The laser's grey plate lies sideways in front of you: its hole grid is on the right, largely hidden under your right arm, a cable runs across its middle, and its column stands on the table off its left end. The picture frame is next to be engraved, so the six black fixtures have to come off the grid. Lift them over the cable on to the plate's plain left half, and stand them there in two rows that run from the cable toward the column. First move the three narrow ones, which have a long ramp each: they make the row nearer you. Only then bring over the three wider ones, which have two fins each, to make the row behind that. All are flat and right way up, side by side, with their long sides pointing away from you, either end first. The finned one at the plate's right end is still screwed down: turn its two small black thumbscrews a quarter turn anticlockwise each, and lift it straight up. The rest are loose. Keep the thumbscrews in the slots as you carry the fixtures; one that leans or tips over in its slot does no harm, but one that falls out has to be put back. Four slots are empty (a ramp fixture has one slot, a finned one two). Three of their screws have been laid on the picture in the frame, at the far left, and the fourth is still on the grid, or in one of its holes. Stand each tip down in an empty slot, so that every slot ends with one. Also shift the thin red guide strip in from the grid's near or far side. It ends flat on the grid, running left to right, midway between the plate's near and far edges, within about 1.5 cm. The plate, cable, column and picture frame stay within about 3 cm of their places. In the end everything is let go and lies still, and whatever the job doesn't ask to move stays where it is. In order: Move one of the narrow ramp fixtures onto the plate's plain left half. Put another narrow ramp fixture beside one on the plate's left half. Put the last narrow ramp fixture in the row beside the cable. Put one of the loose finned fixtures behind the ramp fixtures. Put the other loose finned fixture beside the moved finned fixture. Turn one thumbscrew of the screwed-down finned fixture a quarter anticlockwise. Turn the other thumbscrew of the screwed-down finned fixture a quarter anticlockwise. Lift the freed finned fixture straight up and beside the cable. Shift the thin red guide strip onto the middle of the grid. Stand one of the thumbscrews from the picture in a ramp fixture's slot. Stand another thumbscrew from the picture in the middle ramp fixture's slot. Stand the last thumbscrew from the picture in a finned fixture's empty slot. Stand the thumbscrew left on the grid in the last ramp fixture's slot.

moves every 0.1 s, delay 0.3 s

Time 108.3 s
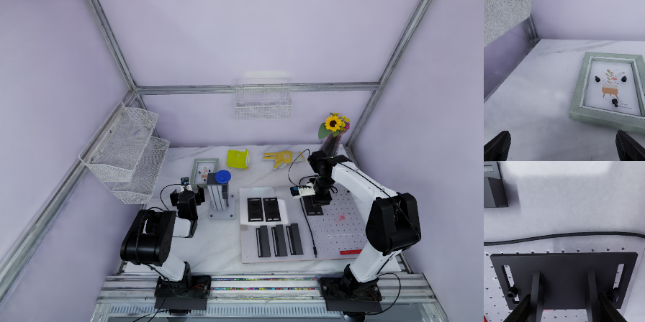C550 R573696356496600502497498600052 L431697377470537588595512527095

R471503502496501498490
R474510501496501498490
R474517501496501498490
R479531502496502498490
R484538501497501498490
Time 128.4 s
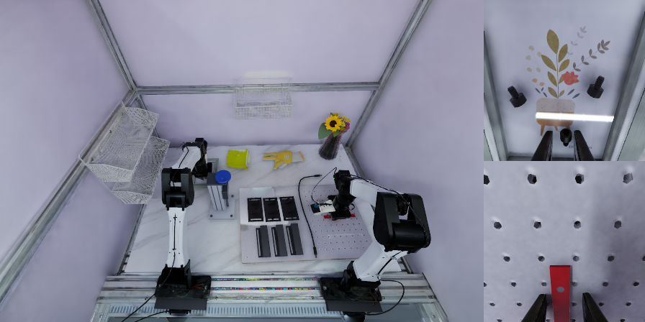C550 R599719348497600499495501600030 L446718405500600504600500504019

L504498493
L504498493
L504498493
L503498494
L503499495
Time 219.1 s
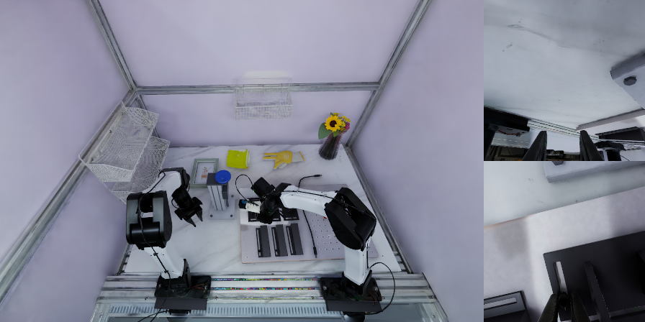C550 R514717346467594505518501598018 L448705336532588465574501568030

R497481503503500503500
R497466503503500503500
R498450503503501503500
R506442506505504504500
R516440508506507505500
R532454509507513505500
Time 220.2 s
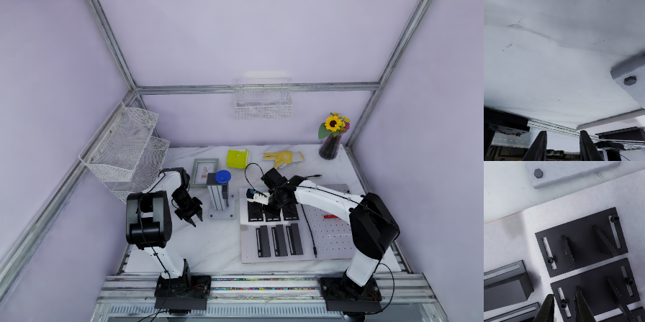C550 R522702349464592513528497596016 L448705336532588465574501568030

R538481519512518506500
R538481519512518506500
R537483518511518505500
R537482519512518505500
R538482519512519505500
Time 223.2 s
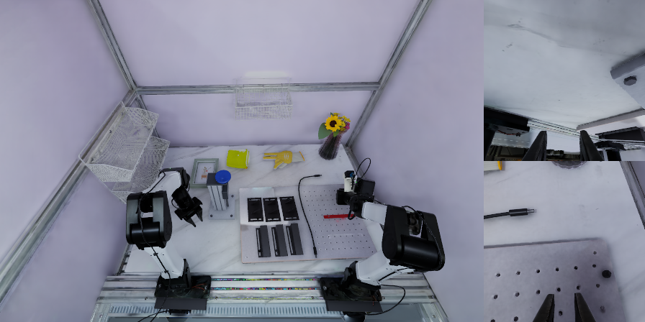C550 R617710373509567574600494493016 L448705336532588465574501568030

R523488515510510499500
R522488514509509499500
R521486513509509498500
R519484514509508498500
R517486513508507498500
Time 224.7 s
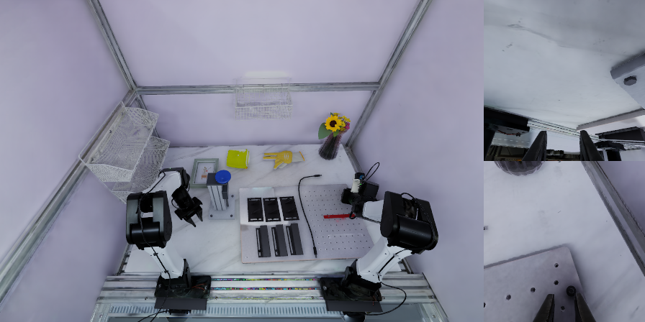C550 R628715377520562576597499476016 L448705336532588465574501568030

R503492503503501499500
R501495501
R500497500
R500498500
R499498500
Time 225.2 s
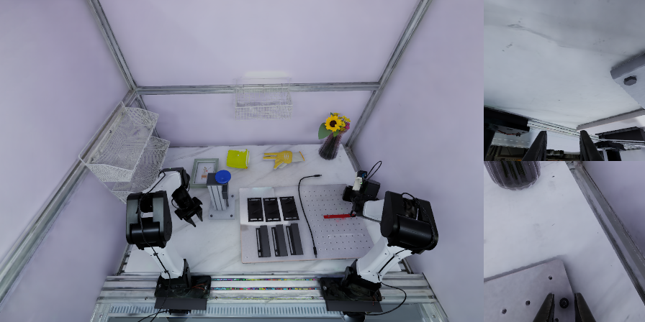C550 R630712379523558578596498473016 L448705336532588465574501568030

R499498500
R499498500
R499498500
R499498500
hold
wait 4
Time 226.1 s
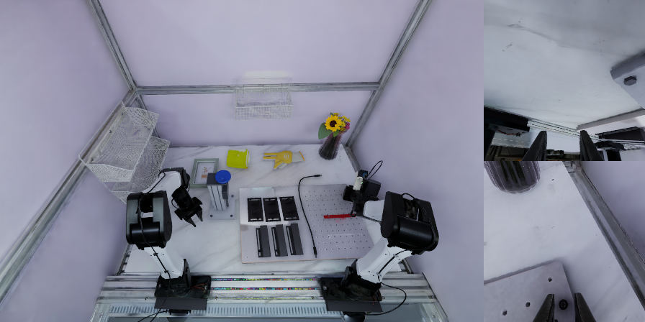C550 R630711379523557579596498473016 L448705336532588465574501568030

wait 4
R498502501
R497502502
R498505502
R498507502
R499510501
R498513501
R498517500
R497521499
R497520498497500501500
R497517497497500501500
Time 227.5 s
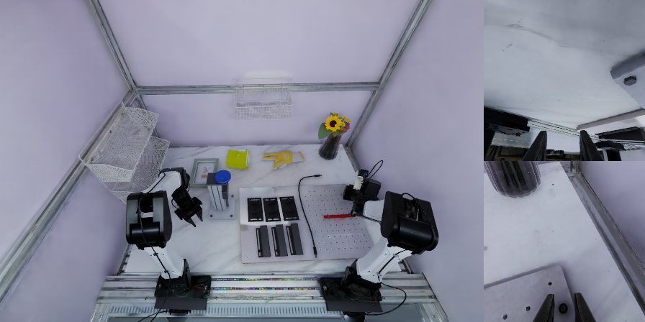C550 R631711380524555580596498473016 L448705336532588465574501568030

R497514497
R497514497497500501500
R497515497497500501500
R497515497497500501500
R497513496497500501500
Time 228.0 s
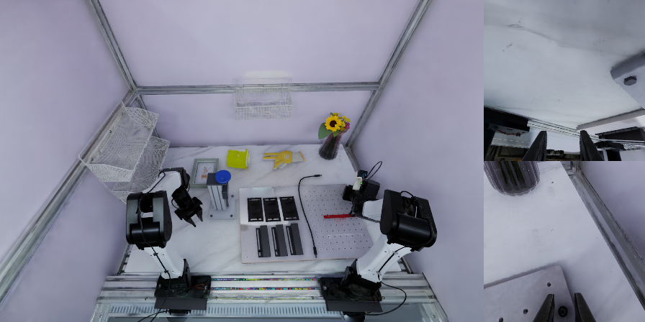C550 R631712380524555580596498473016 L448705336532588465574501568030

R498508497
hold
hold
hold
hold
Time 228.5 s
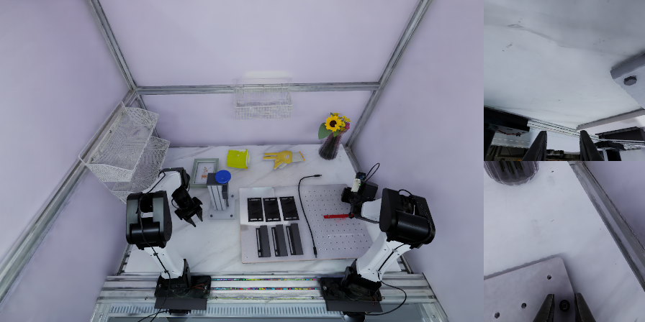C550 R630716379523557579596498473016 L448705336532588465574501568030

R499501500
R499501500500500500483
R500501500500500500483
hold
hold
hold
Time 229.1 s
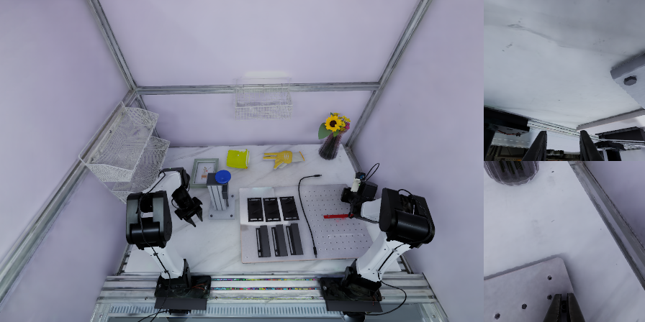C550 R630716379523557579596498473003 L448705336532588465574501568030

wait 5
R495491496496501503497 L500484500
R489481492494502505497 L500467500
R478478485488504509497 L501453500
R471475483485506512497 L502446497502501499500
R479482487488506509497 L503459492
R478489481485507511497 L508466484504503499500
R475495474481509513497 L513472480507505498500
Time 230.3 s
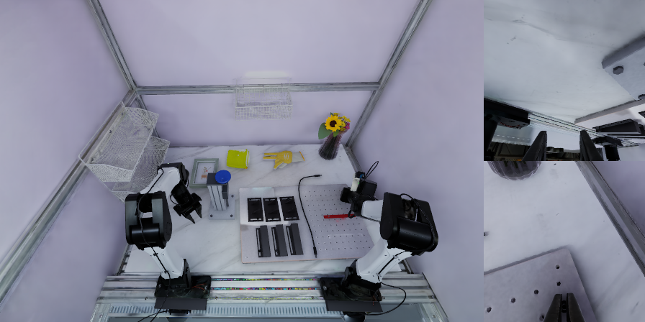C550 R624712377521564574596502471003 L448696338531589466573500568030

R467489472479509515497 L519476475515509497500
R464482472480510516497 L525482471519511496500
R465481469479511516497 L527488470522512496500
R465485465477512516497 L527491477525512495500
R465486462476511516497 L527493482526512495500
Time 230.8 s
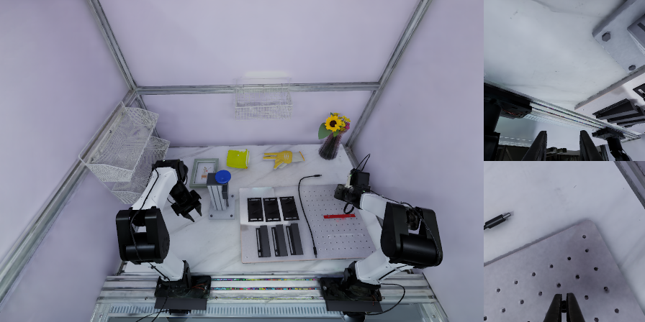C550 R613708371514580558592510463003 L452686330531591474578491563030

R464485461476511517497 L527493484527511495500
R463484461476511517497 L528493485527510495500
R461484461476511518497 L528492485527509494500
R459486461475510518497 L527491486527508494500
R459488460474510518497 L526491488527507495500
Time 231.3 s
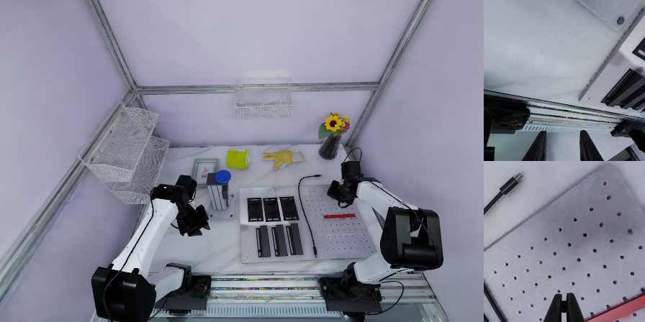C550 R601704363505592538585516450003 L462684319533594493586473543030

R459489459474510518497 L526491489527506495500
R458487459474510519497 L526490491527504494500
R458484460474510519497 L527488498528502493500
R458482461474510519497 L529487505528499491500
R458481461474510519497 L533485517529498490500
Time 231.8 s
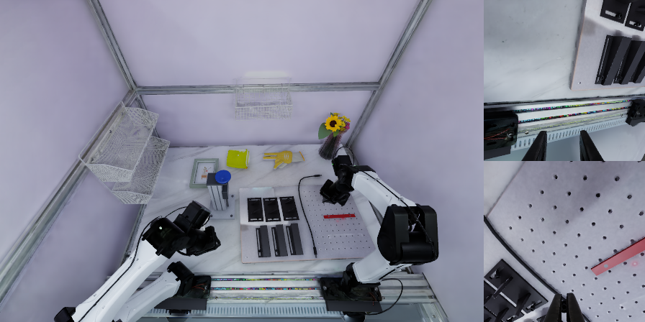C550 R585699353487598513575518436003 L474682304541590514590458508030

R458480461474509519497 L537483526529497487500
R457479461474509519497 L541479532530498486500
R457478462473509519497 L544479532530502486500
R457477462473510519497 L547477529530506486500
R457476463473510519497 L548475527531508486500
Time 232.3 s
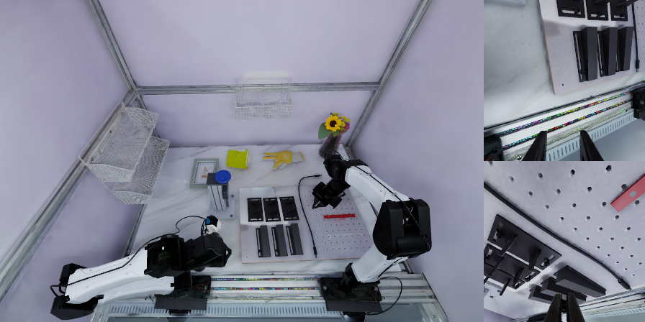C550 R570695344467594492564515425003 L484683303547582534588455485030

R459475464475510518497 L550472525531510486500
R460475465476509517497 L551470523531512486500
R468479469480507513497 L550468523531512486500
R475482471482505510497 L550467522532512485500
R485485477486504506497 L550464522532512484500
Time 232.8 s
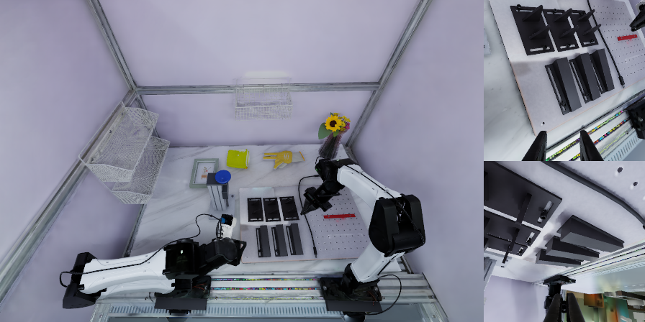C550 R556690336449583477555510417003 L497683310555569547583458464030

R491487482489503504497 L549462522532512484500
R495488484491502503497 L549459522532512483500
R497489484492501502497 L549457519532514482500
R497489484492501502497 L549454518532514481500
R497490484492500502497 L548452516532515481500
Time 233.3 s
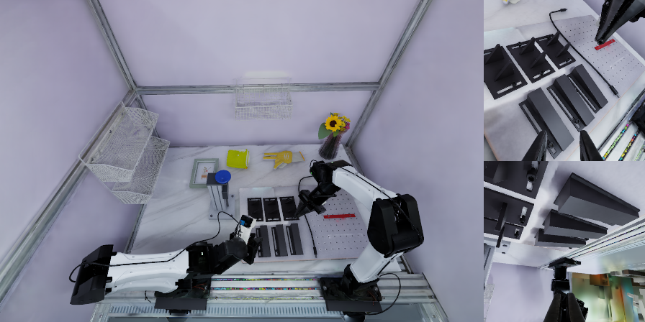C550 R549688332441576471550505413003 L514685316567551554572473437030

R498490486493500502497 L547451515532515480500
R500492489495500501497 L545450514532515480500
R500494492 L542455512529514480500
R501496496 L539458510527512480500
R501497498 L530454507522509480500
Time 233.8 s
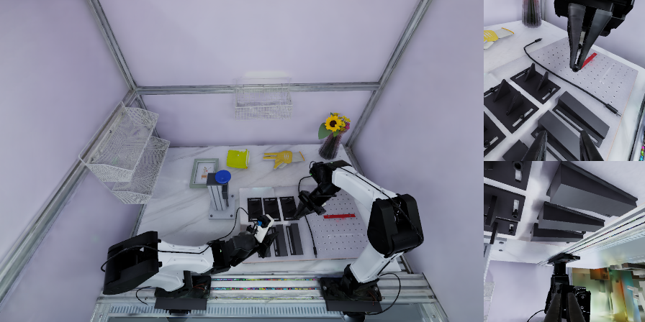C550 R548686329440573467549501413003 L529685322578533553558490419030

L522458506517506481500
L515462505513503483500
L513471506510502485500
L511477506508501487500
L510477506508501488500
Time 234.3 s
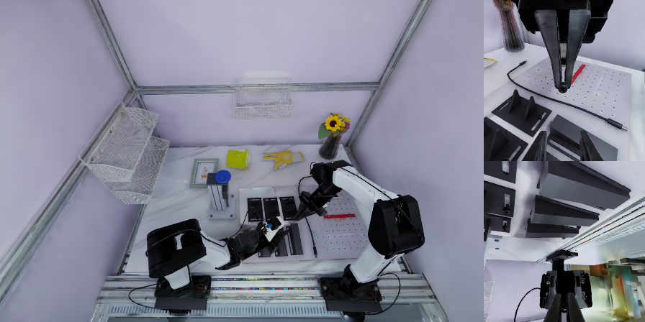C550 R548685328440572466549499413003 L539686324586519547548500412030

L508473506507500488500
L508473505507500488500
L507475505507500488500
L507479506506500489500
L507480505506500490500
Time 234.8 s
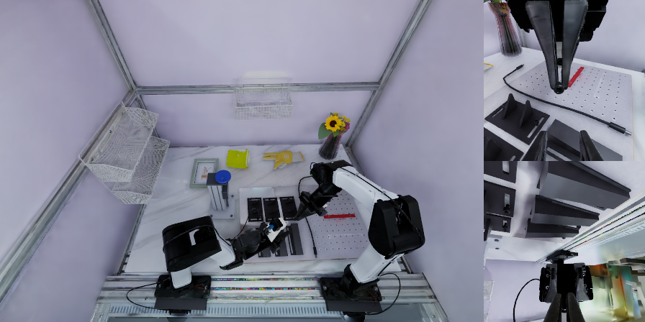C550 R548685328440572466549499413003 L541688325587517547547500412030

L506475505506500489500
L506472505506500489500
L504472504506500489500
L504473504506499490500
L504474504505499490500
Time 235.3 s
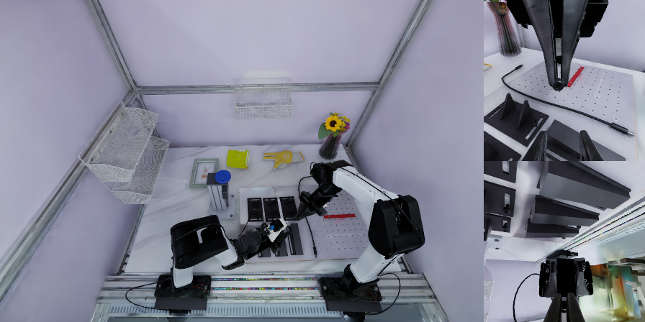C550 R548685328440572466549499413003 L542691325587516546547501412030

L504475504505499491500
L503477504505499492500
L501483503504499494500
L500489502502499496500
L499494501
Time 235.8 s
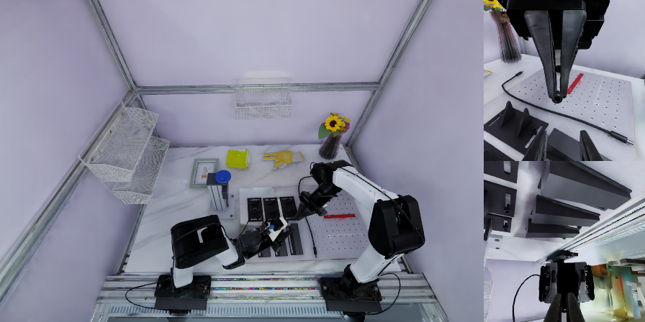C550 R548685328440572466549500413003 L543686326588510547547501412030

L500497501
hold
hold
hold
hold
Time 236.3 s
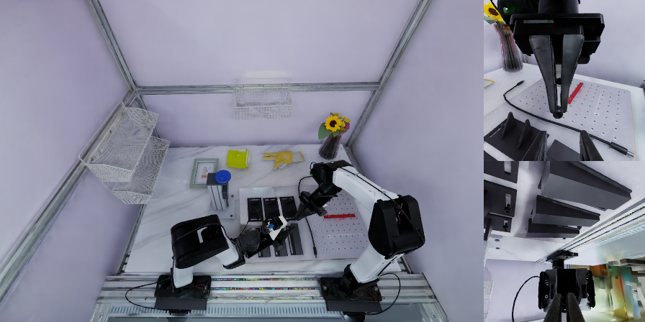C550 R548685328440572466549500413003 L543684326588506547547501412030

L500494503
L501487506
L503488507
L506491505
L506500501
L506505500499502502500
L507507500499502502500
L507507500499502502500
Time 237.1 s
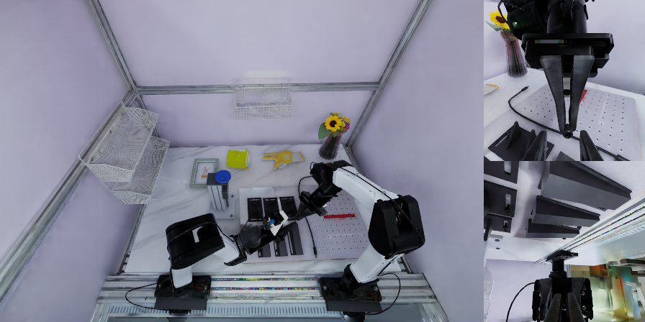C550 R548685328440572466549500413003 L544679329587504549549500413030

L505510499499502503500
L503510498498502503500
L502510497498502503500
L502510497498502503500
L502510497498502503500
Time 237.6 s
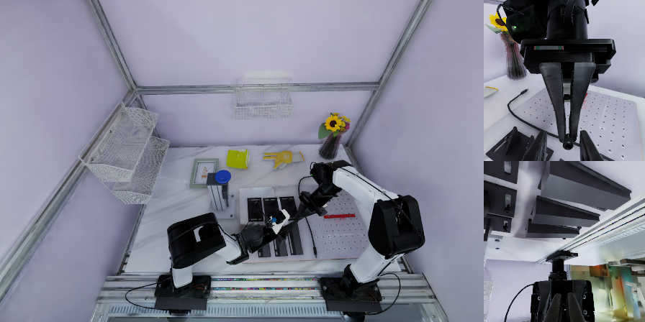C550 R548685328440572466549500413003 L546678330587503549549500413030

L502509497499502503500
L502507498
L501503499
hold
hold
hold
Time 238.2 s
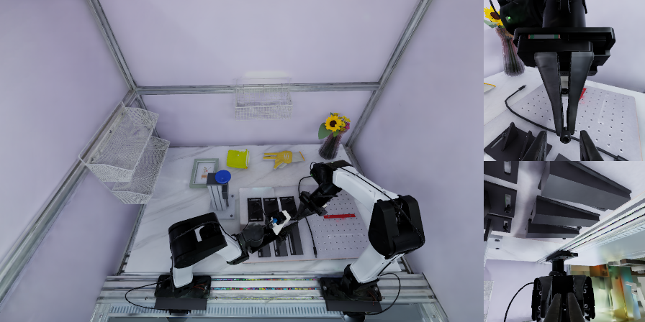C550 R548685328440572466549500413003 L546681329588506548548501412030

L500498500
hold
L500498500
L500498500
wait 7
L500498500500500500470
L500498500500500500470
L500499500500500500488
L500499500500500500493
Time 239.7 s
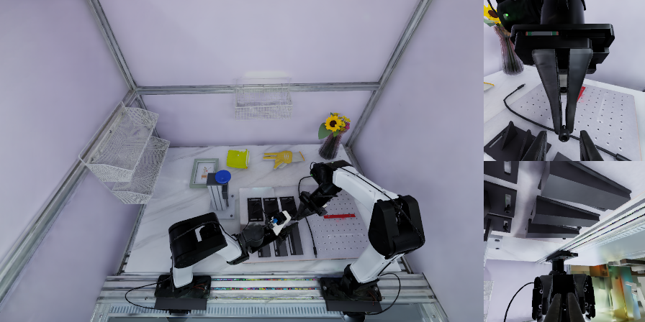C550 R548685328440572466549500413003 L546681329588506547547501412021

L500499500500500500493
L500499500500500500493
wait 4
R500500500500500500514
R500500500500500500512
R500500500500500500509
L500498500
L500497500
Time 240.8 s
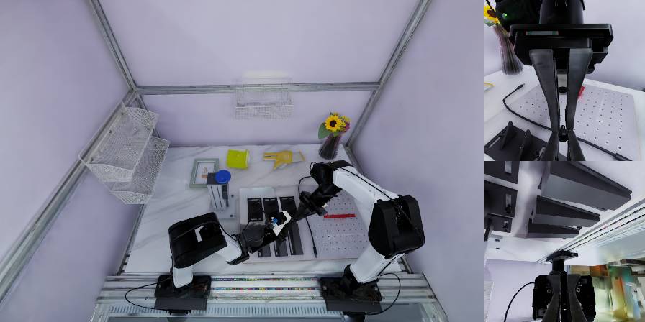C550 R548685328440572466549500413010 L546681329588507547547501412008

L500498500
R503500502 L496498498
R506501503 L492498496
R519502507503499495515 L489502492499502505493
R532503511506498490515 L487508488497503511493
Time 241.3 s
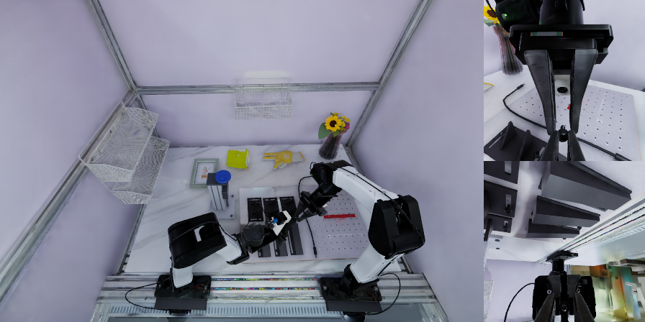C550 R548685328440572466549500413014 L546681329588507547547501412008

R542503513510496485508 L491516486495505519493
R545502514512494481500 L496524486493507525493
R547502513513492479500 L500534485492509530493
R548501512514492478500 L503538486491510532493
R550502513514492477500 L502540484491511533493
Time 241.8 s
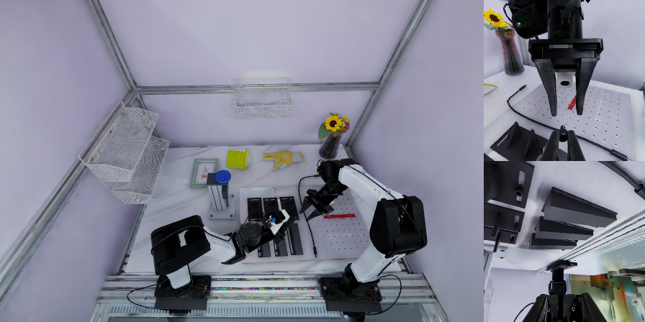C550 R557686331447579471550501413029 L543676327588511546546503411008

R551502513515493477500 L499540483490511533493
R551502516515493476500 L497538482490511533493
R552502518516493476500 L496536482490510533493
R550503518515493477500 L495534481491510532493
R548504518515493478500 L495535479490511532493
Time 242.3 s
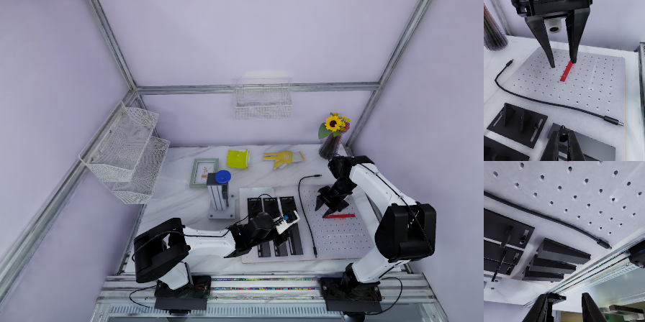C550 R575687334471594481556501417029 L546682324583542536536509407008

R539504515512494482500 L494540478490511534493
R530503514510495485500 L492545478489511535493
R520502513507496490500 L490544478489511535493
R512501511505498493500 L489542478489511535493
R508501509503499496500 L488539478489510534493
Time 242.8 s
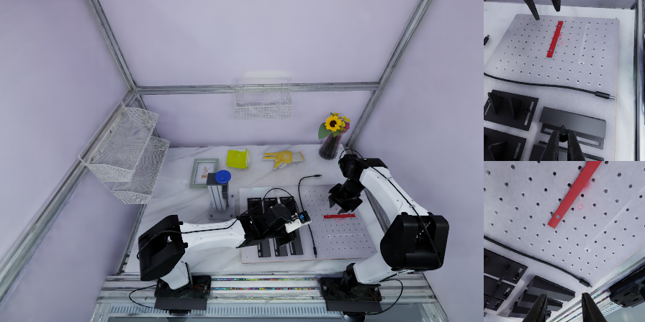C550 R591688338494600495562500422029 L548685321569568525523512403008

R506501507503500497500 L487537477489510534493
R505501507503500498500 L485537476489510534493
R505501507503500498500 L484536477489510535493
R504501505 L483536479490508530493
R503501503 L481535481491506525493
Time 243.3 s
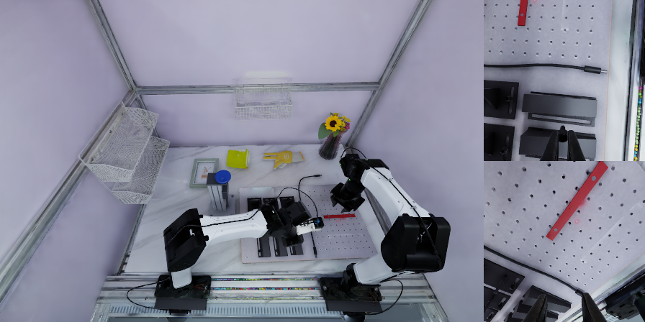C550 R593688339499600498564499423029 L550692318545588513509510401008

L479533483492505521493
L483529486494504518493
L488526488495503514493
L490526489495503511493
L490526490496502510493
